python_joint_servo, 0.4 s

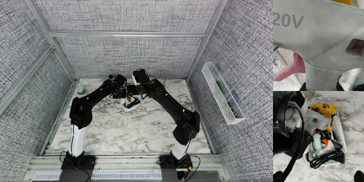R joints 34 100 101 -50 0 18, 390 -46 262, 54 35 -76, 34 -92 -19, 88. L joints -29 126 111 -53 -1 -30, 447 52 112, 33 -17 -93, -2 -98 17, 32. Camera -126 -52 881, 63 -1 -77, -1 -100 0
right.servo_j([0.590, 1.753, 1.763, -0.870, -0.003, 0.306])
right.gripper.move(0.088)
left.servo_j([-0.511, 2.193, 1.936, -0.932, -0.011, -0.521])
left.gripper.move(0.032)

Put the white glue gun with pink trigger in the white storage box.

right.gripper.move(0.089)
left.servo_j([-0.521, 2.170, 1.820, -0.723, -0.012, -0.460])
left.gripper.move(0.000)
